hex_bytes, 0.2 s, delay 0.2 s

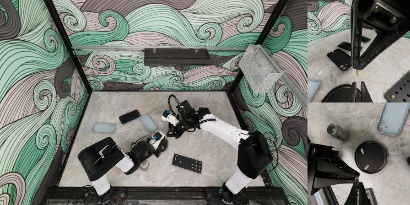R 84 759 408, -59 80 1, 54 39 74, 4. L 61 794 392, 74 21 63, 65 1 -76, 9. Camera 908, 0 77 64, 100 0 0

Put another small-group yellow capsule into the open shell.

800800800800800800F8B800800800800800800EBE
